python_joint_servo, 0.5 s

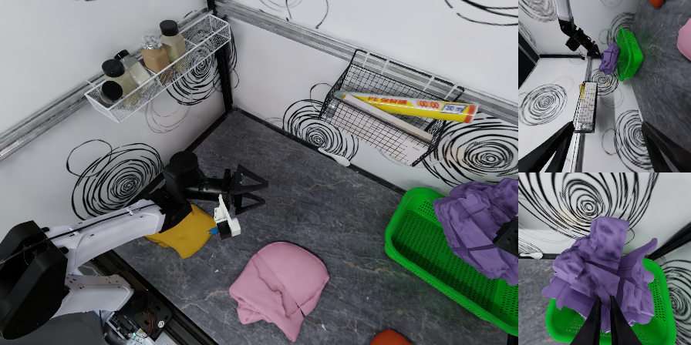R joints -6 129 138 -53 -5 -4, 594 -348 262, 73 1 -68, 1 -100 -1, 13. L joints -3 82 41 34 57 95, 368 149 251, 51 -86 -6, -4 5 -100, 92. Camera 148 5 766, 44 30 -85, 56 -83 0
right.servo_j([-0.103, 2.253, 2.414, -0.919, -0.084, -0.064])
right.gripper.move(0.013)
left.servo_j([-0.044, 1.435, 0.718, 0.591, 0.996, 1.656])
left.gripper.move(0.092)

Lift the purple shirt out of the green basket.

right.servo_j([-0.103, 2.253, 2.421, -0.920, -0.084, -0.064])
right.gripper.move(0.000)
left.gripper.move(0.093)
